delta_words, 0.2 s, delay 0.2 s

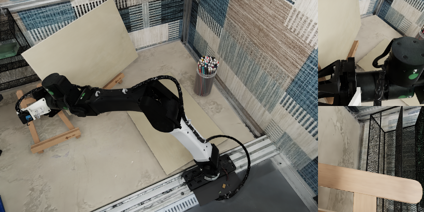R -440 644 498, -90 31 31, -19 -91 37, 42. L -432 483 374, 53 32 78, 84 -35 -43, 0. Camera 863, 0 81 59, 100 0 0

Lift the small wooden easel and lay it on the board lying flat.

R left 11 down 11 away 8 cw 1 tipright 2 open 1 L right 0 tipaway 0
